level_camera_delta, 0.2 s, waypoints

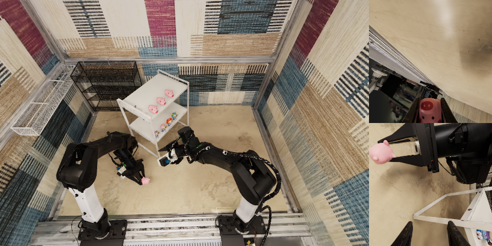R -117 750 406, -86 51 10, -33 -69 65, 46. L -219 822 306, 48 71 -52, 34 39 86, 24. Camera 898, -1 78 63, 100 1 0

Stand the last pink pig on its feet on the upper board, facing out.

R492502475512488503499 L511489526491472500494
